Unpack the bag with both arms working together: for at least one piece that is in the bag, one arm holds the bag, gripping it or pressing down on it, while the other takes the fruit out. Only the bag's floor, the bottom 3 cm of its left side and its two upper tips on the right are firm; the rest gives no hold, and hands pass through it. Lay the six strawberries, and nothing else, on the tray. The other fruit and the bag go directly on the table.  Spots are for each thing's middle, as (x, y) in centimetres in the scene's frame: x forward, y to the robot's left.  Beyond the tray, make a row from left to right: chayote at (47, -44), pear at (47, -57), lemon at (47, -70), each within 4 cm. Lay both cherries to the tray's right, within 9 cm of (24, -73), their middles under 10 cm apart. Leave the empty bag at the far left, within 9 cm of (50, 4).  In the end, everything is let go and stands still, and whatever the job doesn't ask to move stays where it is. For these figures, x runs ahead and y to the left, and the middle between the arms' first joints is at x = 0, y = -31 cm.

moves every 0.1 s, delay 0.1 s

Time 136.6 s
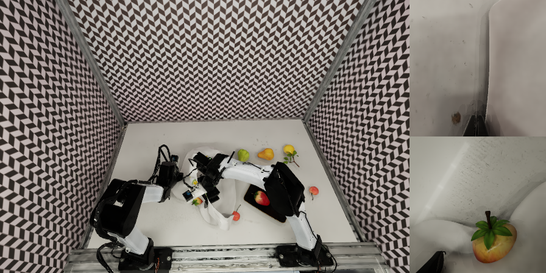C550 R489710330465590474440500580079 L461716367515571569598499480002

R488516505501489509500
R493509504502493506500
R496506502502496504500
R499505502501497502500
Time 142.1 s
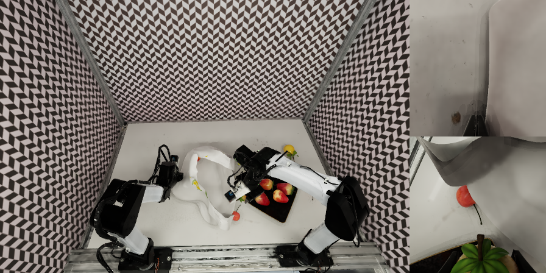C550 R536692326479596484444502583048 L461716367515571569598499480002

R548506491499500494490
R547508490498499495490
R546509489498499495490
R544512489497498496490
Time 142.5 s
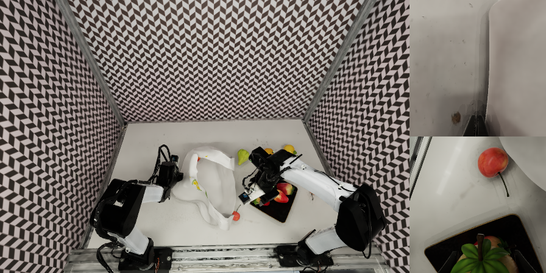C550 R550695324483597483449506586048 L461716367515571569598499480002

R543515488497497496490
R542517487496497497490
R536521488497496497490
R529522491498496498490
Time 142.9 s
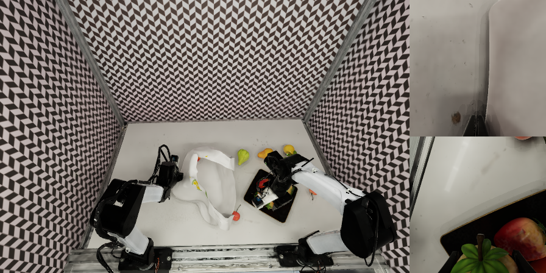C550 R564700321486597480452511587048 L461716367515571569598499480002

R522522494500495499490
R518518498501495499490
R514515500501496500490
R510513501501496500490
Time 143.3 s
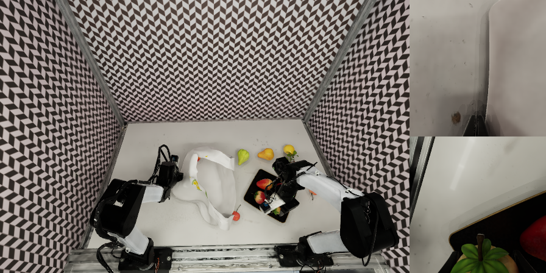C550 R571707318487596477453514587048 L461716367515571569598499480002

R507512501501496500490
R505511500500496499490
R504511499500497499490
R504512499499497499490
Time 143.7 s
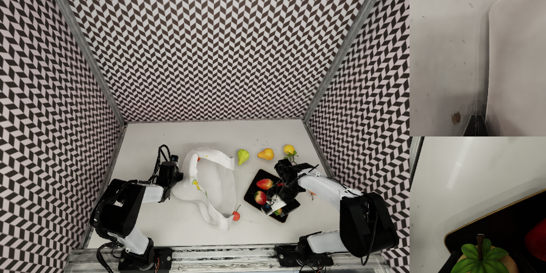C550 R573710319487597479451512587048 L461716367515571569598499480002

R505512498498497499490
R505511499498498499490
R504508499498498499514
R503505498498498499510
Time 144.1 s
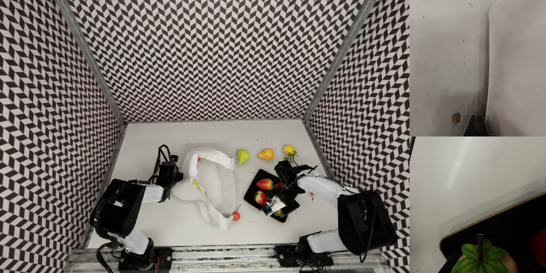C550 R573713319486597479451512586048 L461716367515571569598499480002

R503504497498497499509
R503503497498497499500
R503503496497498499500
R503503496497498498500
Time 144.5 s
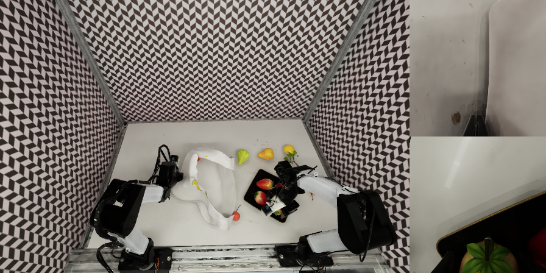C550 R573713319486597480451511586058 L461716367515571569598499480002

R503502496498498499500
R502501497
R501500498
R501500498
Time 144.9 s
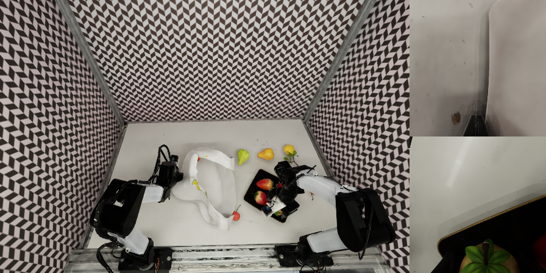C550 R574714319487597479449512585058 L461716367515571569598499480002

R501500498
R501500498
hold
hold
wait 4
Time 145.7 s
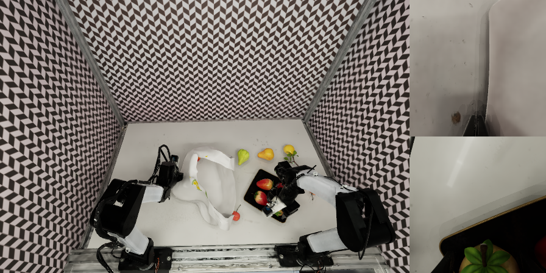C550 R574714318488597478449513585058 L461716367515571569598499480002

hold
R498485503500501500500
R495471506500502500500
R488459511501508501508
R481454514503514502508
R473456510502520504517
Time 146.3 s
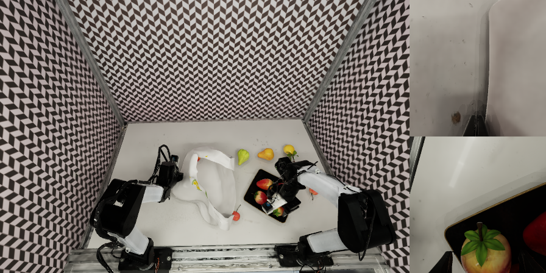C550 R573707320488597478452514587063 L461716367515571569598499480002

R467460507501523506513
R462463507501527507511
R458465509502529508505
R455467511503531509500
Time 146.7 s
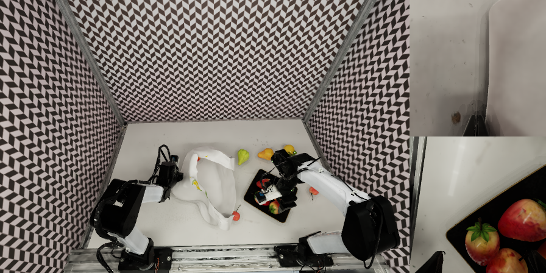C550 R565697323483597482469511594081 L461716367515571569598499480002

R454469513504532510500
R453472515505533510500
R452473519507534511500
R451474522508534513500
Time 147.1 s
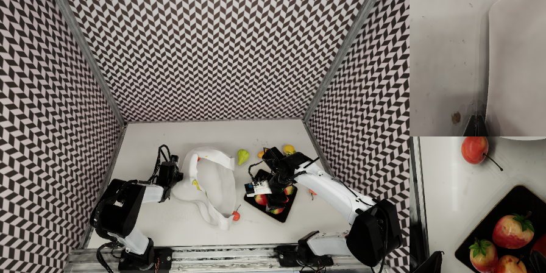C550 R554691323477597489494510599082 L461716367515571569598499480002

R451474524509534514500
R450474526510534514500
R450474527511533514500
R450474530512533515500
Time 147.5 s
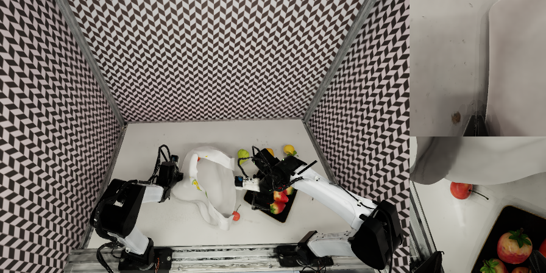C550 R544689324471596497518509598082 L461716367515571569598499480002

R451475531512534516500
R451476533512534516500
R450477533512534517500
R449479534512533517500
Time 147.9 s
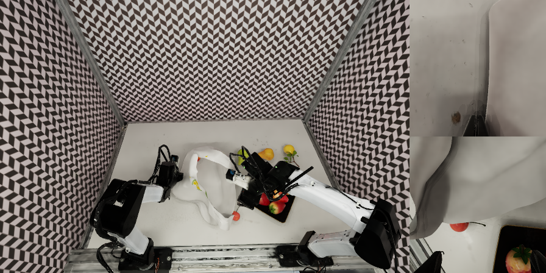C550 R533687326467594511544505590082 L461716367515571569598499480002

R449479535512533518500
R448479537512533519500
R448478538512533521500
R448479538512533522500
